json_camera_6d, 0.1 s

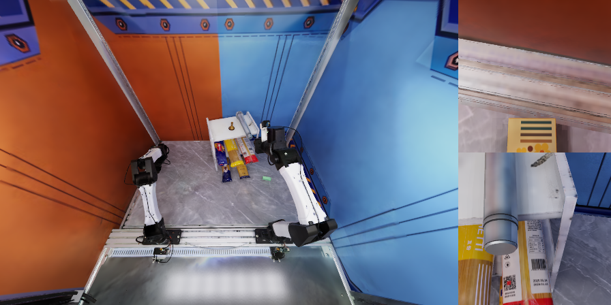R 163 -57 711, -14 -31 94, 99 -13 10, 49. L -579 132 1019, -67 58 47, -21 -75 63, 64. Camera 890, -1 -65 -76
{"right": {"position": [0.163, -0.057, 0.711], "rotation": [-0.089, -0.942, -0.322, 0.986, -0.129, 0.102], "gripper": 0.049}, "left": {"position": [-0.579, 0.132, 1.019], "rotation": [-0.718, -0.323, -0.617, -0.205, -0.749, 0.630], "gripper": 0.064}}

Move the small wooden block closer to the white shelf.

{"right": {"position": [0.206, 0.004, 0.742], "rotation": [-0.037, -0.972, -0.233, 0.999, -0.044, 0.028], "gripper": 0.050}, "left": {"position": [-0.582, 0.142, 1.029], "rotation": [-0.716, -0.338, -0.611, -0.205, -0.734, 0.647], "gripper": 0.063}}
